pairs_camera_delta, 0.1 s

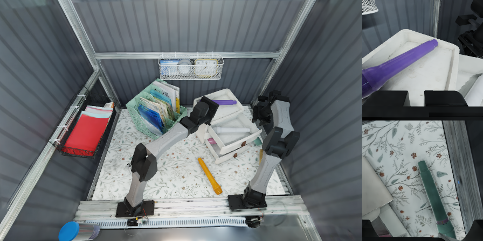R 495 24 932, -3 33 94, 98 21 -4, 49. L 179 -21 834, 66 -32 68, 72 55 -43, 0. Camera 899, -1 -62 -79

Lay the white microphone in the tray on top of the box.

R: position x=-27 y=-45 z=-63 rotation rx=+6.9 ry=+11.7 rz=+19.5 | L: position x=-4 y=+20 z=+22 rotation rx=-3.2 ry=-2.1 rz=+1.2
